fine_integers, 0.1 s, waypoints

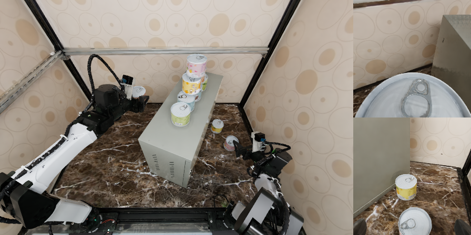R 313 -408 172, 95 22 -22, 22 -97 -1, 97. L 445 103 360, 87 -40 -29, -42 -91 0, 74. Camera -57 -59 799, 64 -1 -77, -2 -100 0
31262,-40785,17163,-23282,-2575,-18654,9672,44513,10269,35983,22820,-4991,16870,7406

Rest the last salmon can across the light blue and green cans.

30823,-40484,15370,-23059,-2716,-18462,9759,42982,8078,39690,22462,-5705,16451,5816
